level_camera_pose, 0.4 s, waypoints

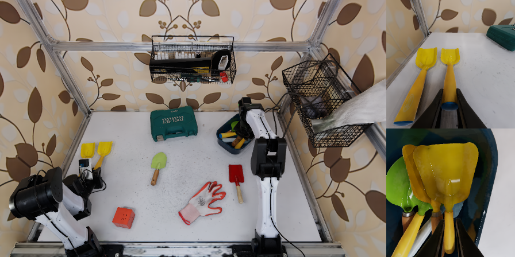R 255 835 642, 14 97 18, 76 0 -65, 20. L -452 852 470, -4 38 92, 100 0 4, 24. Camera 889, -1 76 64, 100 1 0
R564709411514597518576500435020 L387713368496538592600500504024

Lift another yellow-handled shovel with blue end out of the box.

R564708411514597519577501436020 L388716365496541591600499505000
